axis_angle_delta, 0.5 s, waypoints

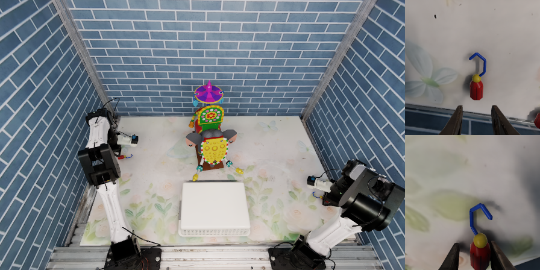R 223 -508 14, -1 2 -100, 83 -56 -2, 35. L 452 468 58, 1 0 -100, -98 -20 -1, 35. Camera -123 63 882, 64 -2 -77, -1 -100 1

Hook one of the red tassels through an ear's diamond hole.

right position: 0.5 -0.4 0.1; rotation: -0.71 -0.63 0.32 1.5; gripper: 3.5
left position: 0.0 0.0 0.0; gripper: 3.5
